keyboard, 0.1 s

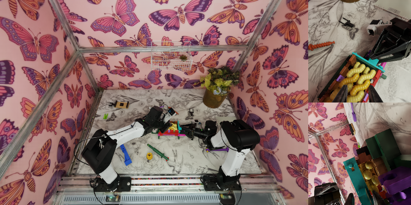R 176 814 436, -89 19 42, 3 93 -37, 23. L 85 744 434, 67 63 39, 51 -1 -86, 32. Camera 885, -1 78 63, 100 2 0

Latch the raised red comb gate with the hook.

L> x1
